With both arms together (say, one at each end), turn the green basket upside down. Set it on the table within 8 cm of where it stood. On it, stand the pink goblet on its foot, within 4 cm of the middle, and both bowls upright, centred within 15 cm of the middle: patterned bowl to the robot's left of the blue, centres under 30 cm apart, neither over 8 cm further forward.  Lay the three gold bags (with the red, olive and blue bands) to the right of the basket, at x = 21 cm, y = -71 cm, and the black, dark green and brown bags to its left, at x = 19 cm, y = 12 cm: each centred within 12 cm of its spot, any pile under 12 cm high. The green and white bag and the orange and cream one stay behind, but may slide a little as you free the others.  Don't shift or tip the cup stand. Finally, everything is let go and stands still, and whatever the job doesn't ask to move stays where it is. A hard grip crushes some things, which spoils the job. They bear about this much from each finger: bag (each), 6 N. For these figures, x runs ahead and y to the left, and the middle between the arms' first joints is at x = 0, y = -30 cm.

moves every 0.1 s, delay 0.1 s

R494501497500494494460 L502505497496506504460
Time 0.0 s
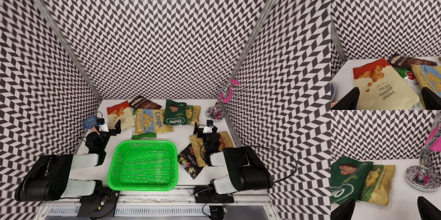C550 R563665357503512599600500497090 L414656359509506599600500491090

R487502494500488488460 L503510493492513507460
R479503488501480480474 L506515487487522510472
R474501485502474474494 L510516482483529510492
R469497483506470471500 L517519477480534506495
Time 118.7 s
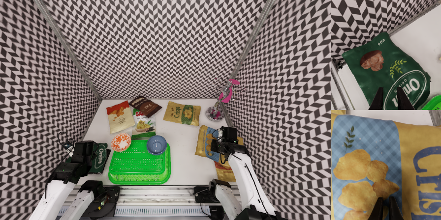C550 R578675318512588546595502470007 L386663306442567546562500579019

R512529486501503499500
R504528499
R502528503504498499500
R502516505504498499500
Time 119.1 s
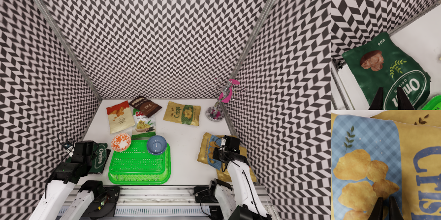C550 R582685311516589542593501464007 L386663306442567546562500579019

R502504507505498499500
R502496507505499499500
R501496504504499499500
R500498501
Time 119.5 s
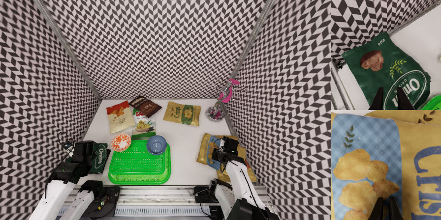C550 R583690312516588544593501464007 L386663306442567546562500579019

hold
hold
hold
hold
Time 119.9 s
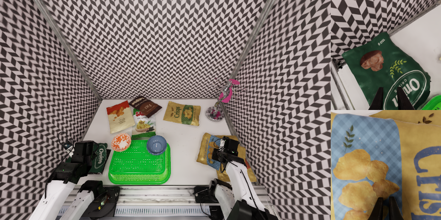C550 R583690312516587546594501465007 L386663306442567546562500579019

hold
hold
hold
R500500500500500500512 L500500500500500500505
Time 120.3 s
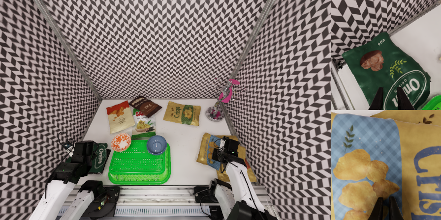C550 R583690312516587546594501465007 L386663306442567546562500579019

R500500500500500500512 L500500500500500500505
R500500500500500500507
hold
hold
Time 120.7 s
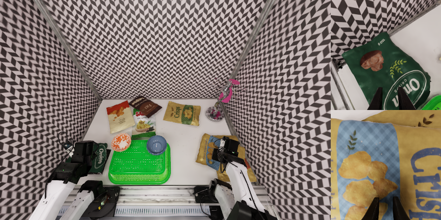C550 R583690312516587546594501465018 L386663306442567546562500579021

hold
R498488493 L507501513494506498500
R495476487 L515502526489512496500
R489467491498498503500 L527504545483521493500
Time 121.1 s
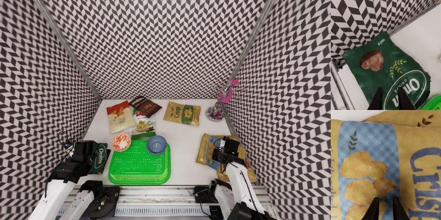C550 R583688312516587547594501465018 L386663307443569544563502578021

R484463498495495506500 L536506558481528489500
R474473518489492512500 L543508567482533487500
R465485533484489516500 L547509572483536486500
R461495546482490516500 L549511573486538485500
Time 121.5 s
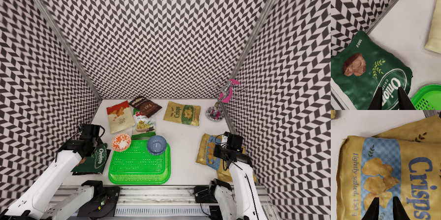C550 R579677315510588547596505471018 L394665324457582538578513561021

R462496551484493514500 L550511574489538485500
R463494553487497511500 L550513573492538485500
R464493555489499508500 L550515572494537486500
R464497554489500505500 L550516571498537486500
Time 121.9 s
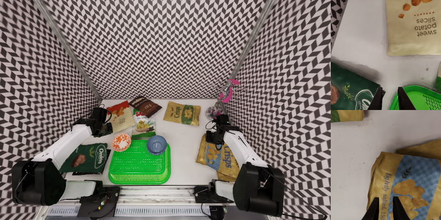C550 R568677334494595531597513480018 L405668347480591537595508531021

R465501552489501503500 L550516571500537486500
R466503551491502500500 L550516571504537486500
R467505550492503497500 L551516571506537486500
R468506549494505494500 L551517570510537486500
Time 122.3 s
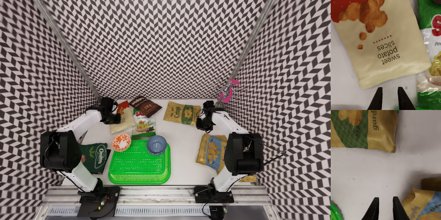C550 R557677355489596524597515482018 L416673371502592539600498500021

R470506549496506491500 L551517571512537486500
R472507549499507489500 L551517571516538487500
R474507550501508488500 L552516571519538488500
R475508550504509488500 L552515568524538489500
